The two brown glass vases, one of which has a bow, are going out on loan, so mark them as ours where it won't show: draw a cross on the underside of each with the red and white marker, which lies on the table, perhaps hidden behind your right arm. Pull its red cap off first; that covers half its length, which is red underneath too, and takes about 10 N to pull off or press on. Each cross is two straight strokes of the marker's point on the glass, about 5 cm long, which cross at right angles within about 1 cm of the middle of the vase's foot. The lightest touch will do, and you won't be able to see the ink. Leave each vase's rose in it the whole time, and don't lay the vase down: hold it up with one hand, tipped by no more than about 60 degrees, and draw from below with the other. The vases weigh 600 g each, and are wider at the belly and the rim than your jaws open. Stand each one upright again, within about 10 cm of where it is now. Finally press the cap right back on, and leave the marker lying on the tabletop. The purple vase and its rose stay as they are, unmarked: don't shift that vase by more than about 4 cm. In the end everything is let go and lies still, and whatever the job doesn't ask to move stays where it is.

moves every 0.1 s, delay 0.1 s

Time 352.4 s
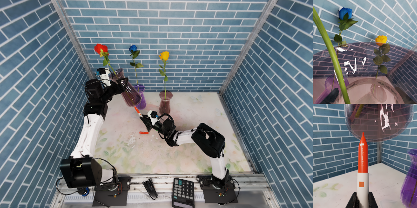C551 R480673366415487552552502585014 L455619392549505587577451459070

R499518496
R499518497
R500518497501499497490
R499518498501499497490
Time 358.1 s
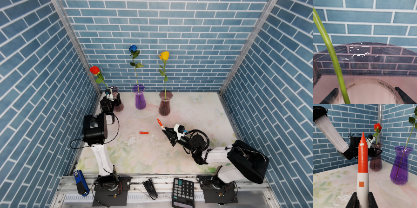C551 R515670341415487551551500586014 L420683425500507600600499500070

L494503493502498502490
L495503493502498502490
L495503493501498502490
L495503493501498502490
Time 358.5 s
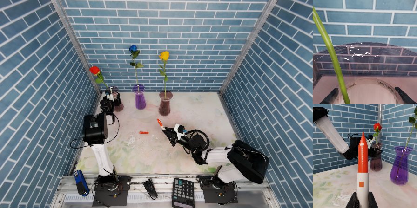C551 R515670341415487551551500586014 L420683425500506600600499500070

L494503493501498502490
L494503494
L495503496
L496503498
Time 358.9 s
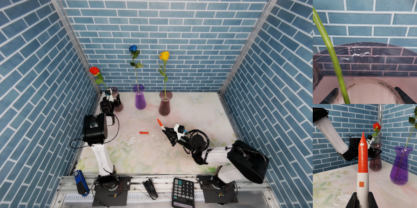C551 R515670341415487551551500586014 L420683424500504600600500500070

L498503499
L500503499
L500502499
L500502500
L500502500
L500503500
L500502500
L500502500
L500502500
L500502500
L500502500499500500524
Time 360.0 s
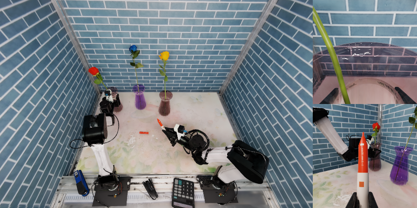C551 R515670341415487551551500586014 L419683424498504600600501502070

L500502500499500500524
L500502500499500500522
L501509500496500499500
L502514500494501499500
